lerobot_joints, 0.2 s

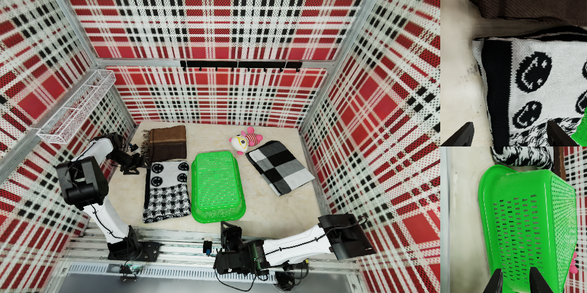R joints 100 66 20 -13 53 -18, 93 -65 93, 73 44 -52, 60 -3 80, 23. L joints 19 111 84 -67 25 6, 351 354 95, 7 -41 -91, 22 -88 41, 70. Camera -90 -62 862, 62 3 -79, 4 -100 0
{"right_j1.pos": 100.3, "right_j2.pos": 66.5, "right_j3.pos": 20.2, "right_j4.pos": -13.3, "right_j5.pos": 53.0, "right_j6.pos": -17.7, "right_grip.pos": 26, "left_j1.pos": 19.3, "left_j2.pos": 111.1, "left_j3.pos": 84.2, "left_j4.pos": -67.0, "left_j5.pos": 24.6, "left_j6.pos": 6.1, "left_grip.pos": 80}

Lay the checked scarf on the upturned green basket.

{"right_j1.pos": 103.4, "right_j2.pos": 64.8, "right_j3.pos": 22.5, "right_j4.pos": -37.0, "right_j5.pos": 56.9, "right_j6.pos": -9.2, "right_grip.pos": 26, "left_j1.pos": 19.3, "left_j2.pos": 111.1, "left_j3.pos": 84.2, "left_j4.pos": -67.0, "left_j5.pos": 24.6, "left_j6.pos": 6.1, "left_grip.pos": 80}
